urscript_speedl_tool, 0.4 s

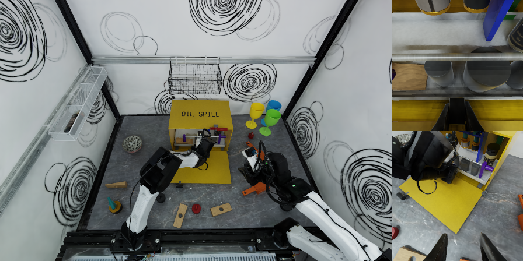R 221 707 376, -45 62 65, 82 0 57, 42. L 32 870 588, 0 64 77, 100 1 -1, 16. Camera 901, 1 77 64, 100 -1 0

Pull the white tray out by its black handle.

speedl(in_tool([0.000, 0.000, 0.000, 0.00, 0.00, 0.00]), a=5) # right
rq_move(136) # right
speedl(in_tool([-0.090, -0.006, -0.101, 0.01, 0.00, -0.04]), a=5) # left
rq_move(254) # left
